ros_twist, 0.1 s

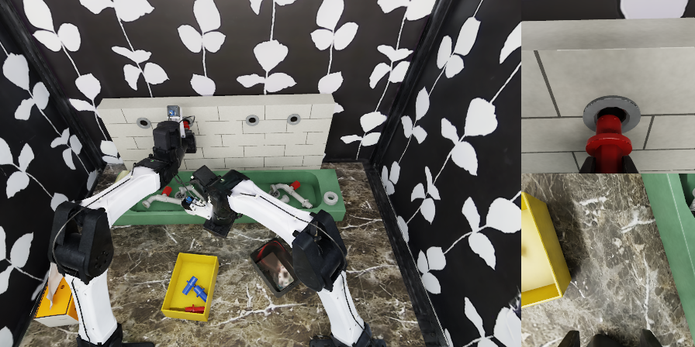R 304 42 152, 15 19 -97, 92 -37 7, 44. L 582 166 289, 97 2 -25, 2 -100 -1, 18. Camera -143 -71 889, 67 -1 -74, -1 -100 0

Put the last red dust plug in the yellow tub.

right_twist: {linear: {x: 0.067, y: -0.042, z: 0.005}, angular: {x: 0.03, y: -0.07, z: -0.11}}
right_gripper: {position: 0.044}
left_twist: {linear: {x: -0.035, y: 0.008, z: 0.002}, angular: {x: 0.04, y: -0.01, z: -0.06}}
left_gripper: {position: 0.000}
